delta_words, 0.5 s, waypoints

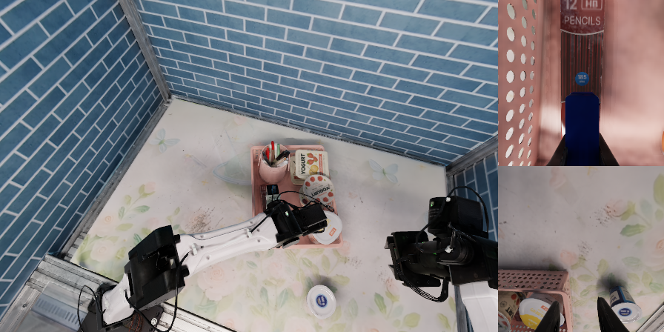R 334 575 66, 3 99 13, 2 13 -99, 36. L 74 701 173, -2 94 33, 99 -2 10, 24. Camera 752, 0 88 47, 100 0 0

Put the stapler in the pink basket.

R right 0 cw 1 open 1 L left 1 down 12 away 2 tipaway 0 open 14
